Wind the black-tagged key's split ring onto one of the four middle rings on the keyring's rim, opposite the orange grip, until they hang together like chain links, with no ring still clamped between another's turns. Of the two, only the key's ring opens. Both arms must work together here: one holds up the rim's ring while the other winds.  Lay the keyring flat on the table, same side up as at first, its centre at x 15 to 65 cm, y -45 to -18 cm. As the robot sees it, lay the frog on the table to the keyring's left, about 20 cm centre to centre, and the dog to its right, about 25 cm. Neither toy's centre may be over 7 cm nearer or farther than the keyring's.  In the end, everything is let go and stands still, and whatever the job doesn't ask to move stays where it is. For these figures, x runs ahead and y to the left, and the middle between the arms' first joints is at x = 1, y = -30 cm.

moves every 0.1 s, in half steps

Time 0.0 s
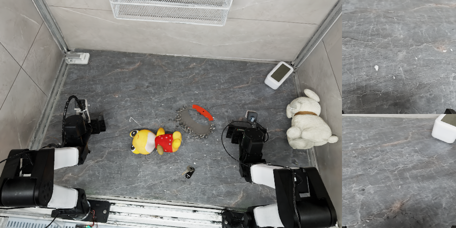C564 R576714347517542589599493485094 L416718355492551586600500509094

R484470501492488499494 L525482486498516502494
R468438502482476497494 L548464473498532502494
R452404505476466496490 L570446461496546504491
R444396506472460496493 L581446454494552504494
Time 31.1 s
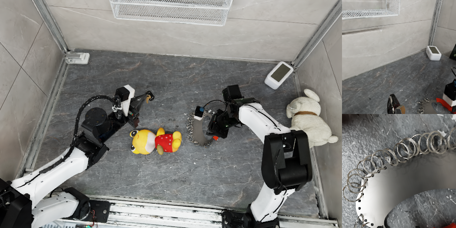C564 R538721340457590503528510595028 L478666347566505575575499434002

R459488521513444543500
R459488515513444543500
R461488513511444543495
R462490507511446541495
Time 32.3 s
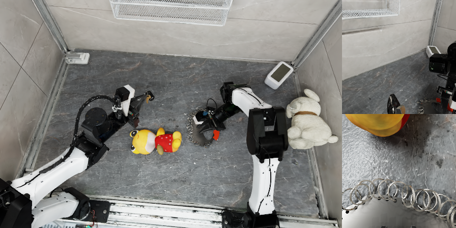C564 R530726343433570473464502593022 L478666347566505575575499434002

R490478495497496514500
R490480499497498512500
R490480503497500512500
R492486503499500510500
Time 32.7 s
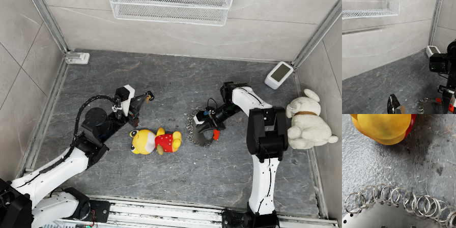C564 R529724343431567472462500593022 L478666347566505575575499434002

R496494500498502506500
hold
hold
R500504500
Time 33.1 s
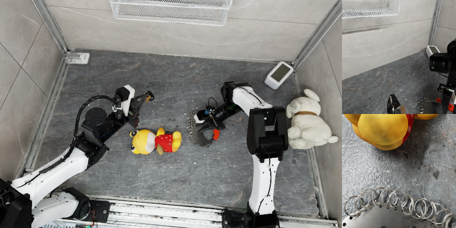C564 R528723343429565472463500593022 L478667347566505575575499434002

R502504500
R502504500
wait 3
R490510501
R478518503
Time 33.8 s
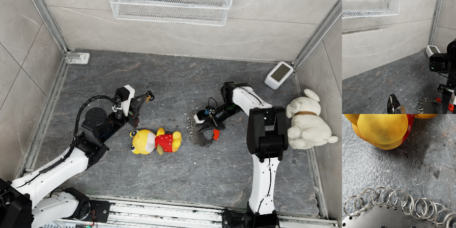C564 R529723343429565472463500593022 L478667347566505575575499434002

R466526504
R464528504
R466522502
R470516500
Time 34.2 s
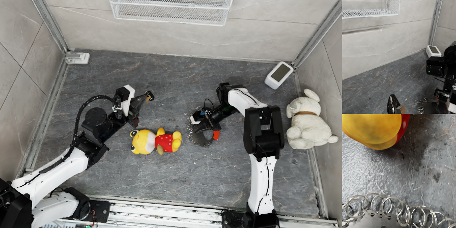C564 R525727343430565471463501593022 L478667347566505575575499434002

R474514500
R480512499
R484506497
R488502497
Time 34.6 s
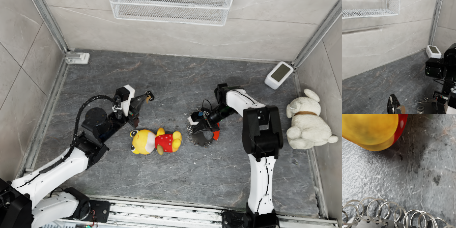C564 R524728343430565472464501593022 L478667347566505575575499434002

R490502495502500502493
R490498495502500502493
R492496495504498502494
R492492497
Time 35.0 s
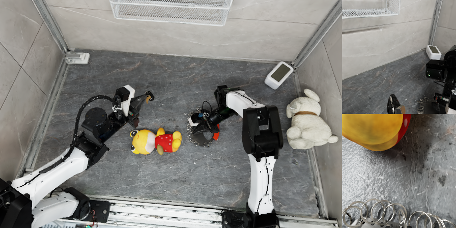C564 R524729342429564471464502593014 L478667347566505575575499434002

R494492496
R494490494506498500500
R494490500506498500495
R492490507508498499495
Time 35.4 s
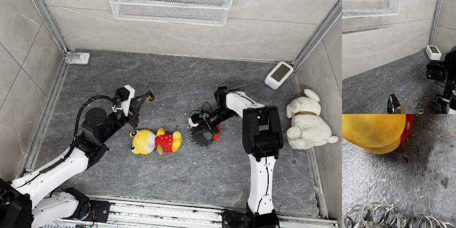C564 R523729341428563471465503593009 L478667347566505575575499434002

R495490508508498497500
R495490508508498497500
R495490508508498497500
R495490508508498497500
R494490506508498497500
R495490508508498497500
R494490506508496497500
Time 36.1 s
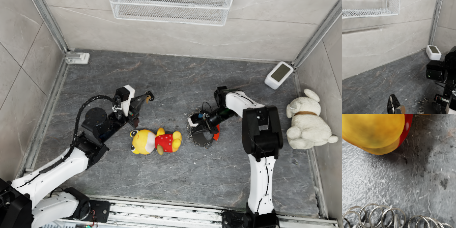C564 R523729341428563471464503593007 L478667347566505575575499434002

R496490506508498497500
R500490506506498498500
R502492506
R502496504
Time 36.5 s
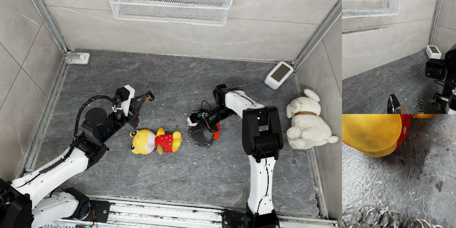C564 R522728342429565472463500593007 L478667347566505575575499434002

hold
hold
R502502496
hold
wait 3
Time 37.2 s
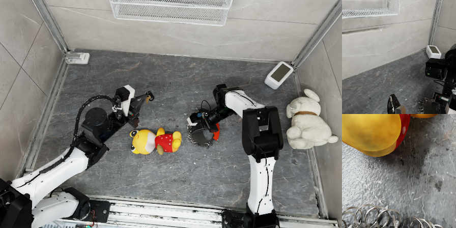C564 R523728342429565472463500593007 L478667347566505575575499434002

hold
hold
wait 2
R502502496
R502502496500500500493
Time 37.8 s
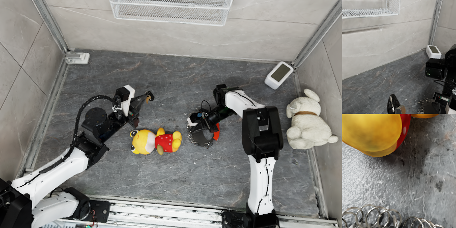C564 R523728342429565472463500593005 L478667347566505575575499434002

R502502496500500500493
R500502496
hold
hold
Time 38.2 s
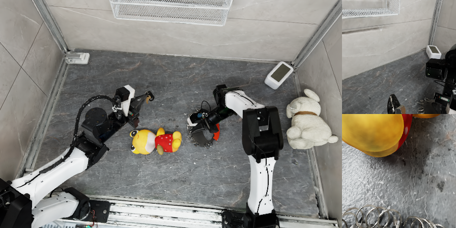C564 R523728342430565472463501593002 L478667347566505575575499434002

hold
hold
hold
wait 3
R504478504500500502499 L512500493504502498498
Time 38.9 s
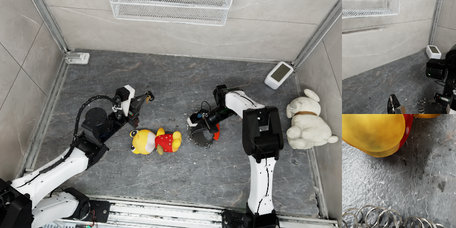C564 R523728341429565472463501593002 L478667347566505575575499434002

R508456503498500504499 L523500486508500495498
R512434503498500506499 L535498480512500493498
R515414507499500508499 L535488482515498491498
R519396509499508514499 L529476486519496487498
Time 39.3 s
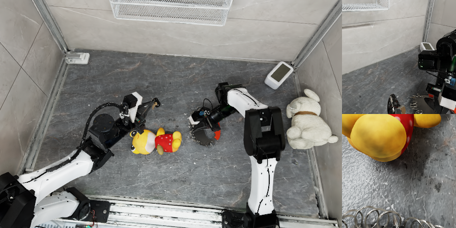C564 R524722342429565471463500593002 L484671343568505573573499432002

R521386509495516520499 L525470488523494486498
R512410501493514519499 L516468493519494487498
R510408503492520525499 L516466493519494487498
R508402505492524529499 L515464491521492487498
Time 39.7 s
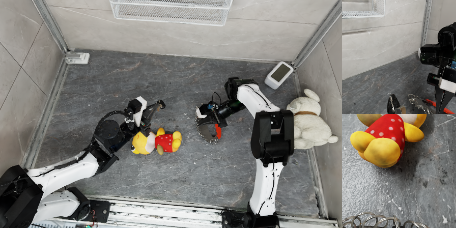C564 R528711343424561476469499595002 L488670341568499573573500432002

R504412504492522527499 L515470491517494489498
R508402505490526529499 L517474489517494489498
R508398503488528533499 L517472489519494489498
R504416500488524529499 L515474491517494489498
